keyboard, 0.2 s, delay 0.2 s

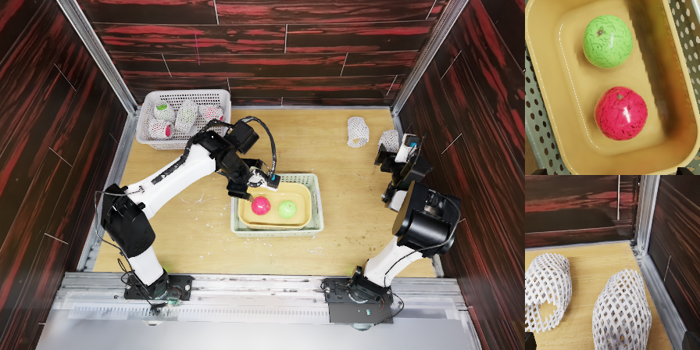R 444 781 534, 18 22 96, 98 0 -19, 88. L -36 743 368, 39 92 -2, -33 12 -94, 70. Camera 916, -2 87 49, 100 2 0

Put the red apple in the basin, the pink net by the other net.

esc
